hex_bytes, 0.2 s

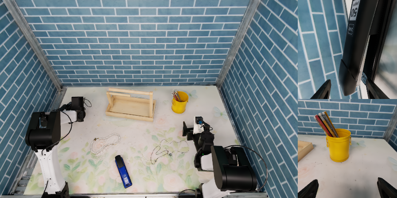R 238 775 488, -6 19 98, 100 -6 7, 93. L -532 832 586, -85 43 32, 39 90 -16, 55. Camera 884, 0 76 65, 100 0 0

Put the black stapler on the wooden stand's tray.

8008008008008008000008008008008008008006AC
